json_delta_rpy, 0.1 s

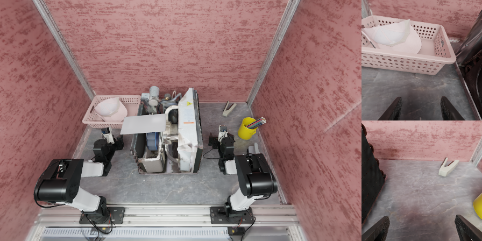R 398 -289 95, 95 -1 -30, 1 -100 4, 91. L 387 305 96, 95 1 -31, 5 -99 12, 52. Camera -121 -68 885, 62 0 -79, 0 -100 0

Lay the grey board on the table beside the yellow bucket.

{"left": {"position": {"x": -7.3, "y": -2.2, "z": 10.6}, "rotation": {"roll": -7.4, "pitch": -1.3, "yaw": -1.5}, "grip": 0.55}}
